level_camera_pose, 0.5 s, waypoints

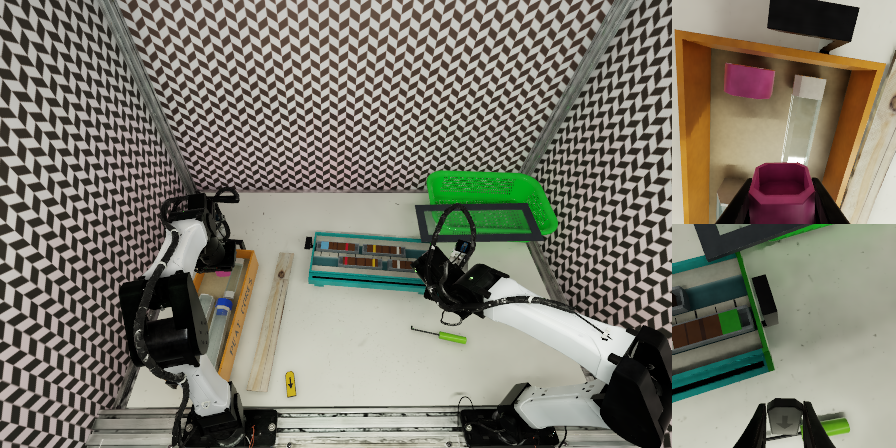R 275 734 406, 25 79 56, 93 -3 -38, 21. L -294 764 478, -3 98 19, 100 1 8, 35. Camera 883, 0 77 63, 100 -1 0
R569683352525579556593497462021 L427691370497598519600501508035

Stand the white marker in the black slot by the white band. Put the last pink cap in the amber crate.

R555676355521552583597500476009 L418699376501597526600501492023
